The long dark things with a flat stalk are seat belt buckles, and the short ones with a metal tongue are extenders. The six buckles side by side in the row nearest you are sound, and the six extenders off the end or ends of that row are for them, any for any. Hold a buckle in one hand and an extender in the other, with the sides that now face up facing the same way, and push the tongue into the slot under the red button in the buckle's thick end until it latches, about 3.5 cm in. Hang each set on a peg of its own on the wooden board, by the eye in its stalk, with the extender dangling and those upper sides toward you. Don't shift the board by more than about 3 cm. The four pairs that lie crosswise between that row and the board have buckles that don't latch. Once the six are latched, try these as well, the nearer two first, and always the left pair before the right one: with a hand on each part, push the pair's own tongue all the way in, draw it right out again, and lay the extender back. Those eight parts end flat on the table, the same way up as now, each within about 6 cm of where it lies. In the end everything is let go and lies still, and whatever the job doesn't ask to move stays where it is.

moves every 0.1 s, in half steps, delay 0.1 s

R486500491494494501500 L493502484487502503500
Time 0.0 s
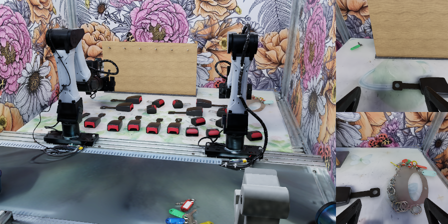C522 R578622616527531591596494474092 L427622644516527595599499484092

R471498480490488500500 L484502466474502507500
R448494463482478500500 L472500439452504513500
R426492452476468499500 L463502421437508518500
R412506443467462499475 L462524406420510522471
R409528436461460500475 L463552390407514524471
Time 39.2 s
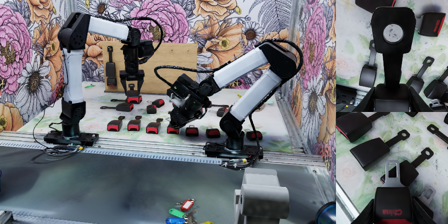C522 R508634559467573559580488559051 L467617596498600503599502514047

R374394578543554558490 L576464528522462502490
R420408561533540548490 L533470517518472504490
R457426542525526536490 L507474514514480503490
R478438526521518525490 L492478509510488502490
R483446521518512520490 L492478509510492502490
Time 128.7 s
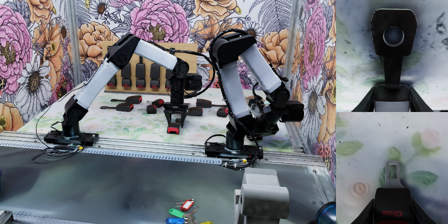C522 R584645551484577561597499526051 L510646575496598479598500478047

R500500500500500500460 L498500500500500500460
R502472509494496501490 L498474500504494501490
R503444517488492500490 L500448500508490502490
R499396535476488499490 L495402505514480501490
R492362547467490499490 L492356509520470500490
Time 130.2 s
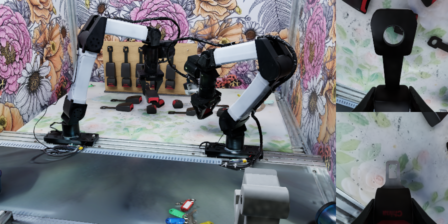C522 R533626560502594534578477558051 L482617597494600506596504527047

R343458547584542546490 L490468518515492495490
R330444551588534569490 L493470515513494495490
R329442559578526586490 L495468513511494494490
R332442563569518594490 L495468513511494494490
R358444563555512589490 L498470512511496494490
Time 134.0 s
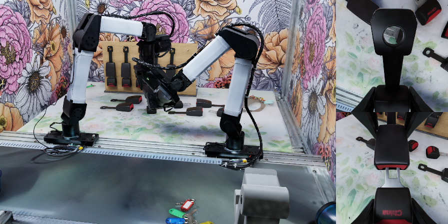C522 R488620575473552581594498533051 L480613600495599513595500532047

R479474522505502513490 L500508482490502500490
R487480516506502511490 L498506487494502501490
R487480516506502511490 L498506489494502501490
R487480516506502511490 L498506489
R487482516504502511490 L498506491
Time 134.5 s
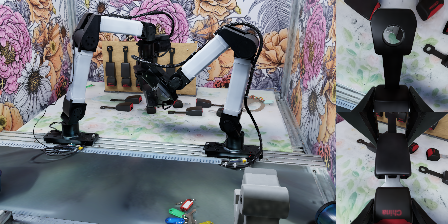C522 R487619577472551582594499533051 L480613599496599511595500532047

R487482514504502511490 L497506493
R490484510504502509490 L497506495
R490484508504502509490 L497506493
R492484509504502509490 L499506494
R493484507505502507490 L499504494
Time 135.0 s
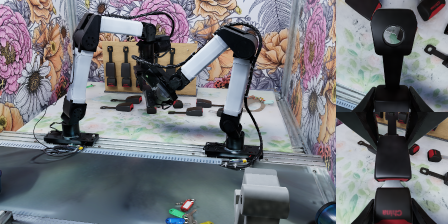C522 R486619578472550582594500533051 L480613599496599510595501532047

R494482507505502507490 L501504494
R494484507505502507490 L502504492
R494484507505502507490 L502504492
R494484507503502507490 L502504492
R495484505503502507490 L501502494
R495484505505502507490 L501502494
R497484505505502507490 L501502494
R497484505503502507490 L501502494
R495484505503502507490 L501502494
R497484505503502505490 L501502494
R497484505503502505490 L501502494
R497486505503502505490 L501502494
R497486505503502505490 L501502494
R495486505503502505490 L501502494
R495486505503502505490 L501502494
R495486505503502505490 L501502494
R495486505503502505490 L502502492
R495486505503502505490 L502502492
R495486505503502505490 L502502492
R495486503503500505490 L502502492
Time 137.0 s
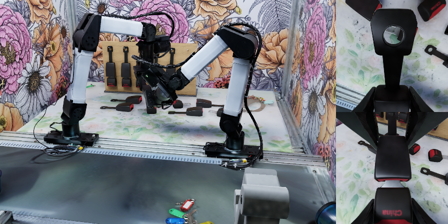C522 R486619578471551581594500533051 L480613599496599510595501531047

R495486503505500505490 L502502492
R495488503505500507490 L502502492
R495488503505502507490 L502502492
R495488503505502507490 L502502492
R498494502501500504490 L500500500500500500490
R498500500500498500490 L498498508504498501490
R500508498498498498490 L497496516508498502490
R501514496495496495490 L496494522510496502490
R501514496495496495518 L496494520510498502490
R499514494495496497518 L494494519510498502490
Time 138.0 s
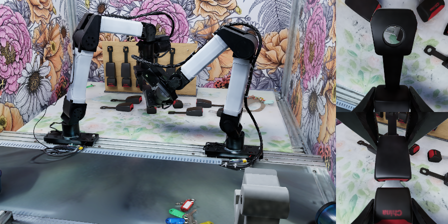C522 R486619578472551581594499533051 L480613600496599511595500531047

R500516492495496497516 L495496515508498502490
R519576467481488474500 L496488522512498500490
R532644452469482451500 L499478526515498499490
R533664448465478444500 L498478528516498499490
R541662431463474441500 L497462555525504499490
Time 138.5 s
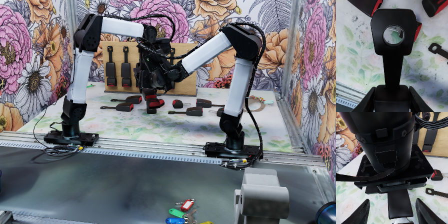C522 R482601584469532590595517527067 L480615598494600507595503531047

R545642419466470446500 L494448578533512497490
R560606408469458453500 L520436610550526496490
R575578405474450458500 L539434630562538496490
R596572430475444460500 L564432644572546496490
R601584453476438456500 L584438648578550498490
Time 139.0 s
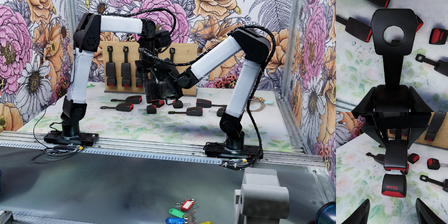C522 R490610575461540583592508539067 L482608609498596527598497517047

R607602477475436452500 L591440651580552498490
R598610479473430452500 L599432655583552495490
R582612470468422455500 L608420659586550491490
R571612462466416458500 L615412665588548489490
R561612449462410466500 L607420653574536489490
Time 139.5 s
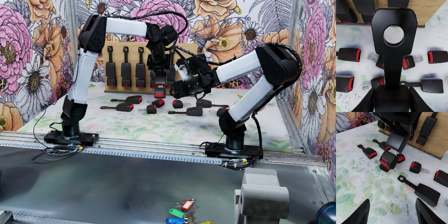C522 R514610585454544577584494553067 L497606629513581557598498480047

R553606441459406473500 L600420637562526486490
R530588433459412483500 L596420620550514484490
R506562430464418497500 L590422608542506482490
R478544418468434506500 L575432591535500481490
R465540411467448512500 L556446577528496481490
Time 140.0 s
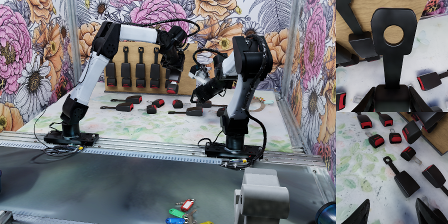C522 R531620592446560559563483575067 L515606647525569568592504462047

R463538411467462514500 L534454562524494484490
R468536418464472515500 L525452556524494484490
R471534423464480515500 L515446548522494484490
R473534425462482517500 L510440543522492484490
R476534430464486515500 L508434542522492482490
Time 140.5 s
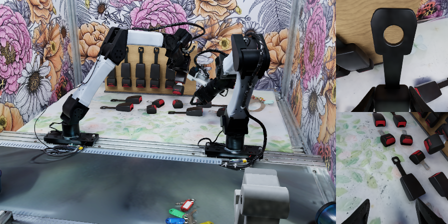C522 R529620590440561552553480583067 L520609651526568569592505460047

R478530436467488514500 L506432540522492482490
R485528446469492510500 L504436540522492482490
R489528453474494509500 L504436540522492482490
R494524462478496506500 L506438538520492484490
R496522471483498503500 L508442530518494483490
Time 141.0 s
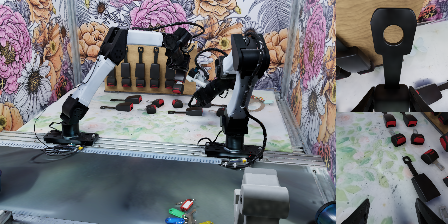C522 R527622584434562543548491587067 L520607653526566571592505462047

R499514484488500500500 L512454521515496487490
R502508492494502499500 L511480508508500491490
R502504498 L508492500503500495490
L507496497
L505500497
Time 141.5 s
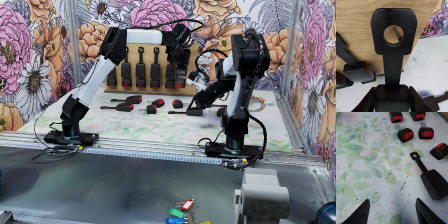C522 R526625581433564538548498588067 L521601657528558576593502464047

L503502495
L501502494
L501502494
L501502496
L498502498
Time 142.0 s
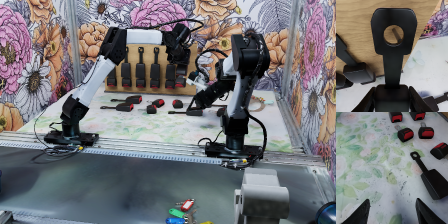C522 R526625581433564538548498588067 L521601657528558576593502464047

hold
R502498502 L498504498
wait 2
L500496498
L500496498
L500496498
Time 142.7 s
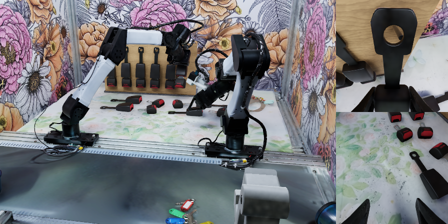C522 R526625582433564539548497587067 L521602657528559576594502465047

L500494500
L500494500
L500494500
L508498502
L514500503
L513500505
L511508506
L509528506
L509538506497502505490
L511542506496502507490
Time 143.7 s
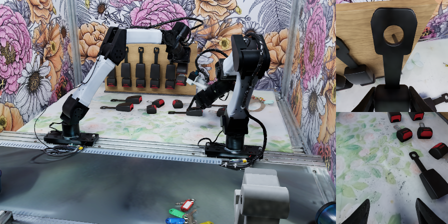C522 R527625582434564539549497587067 L522599657529557577594500465047

L511548508496502507490
L513550509494502507490
L511544508497502505490
L511538506
L511530506
L511530506
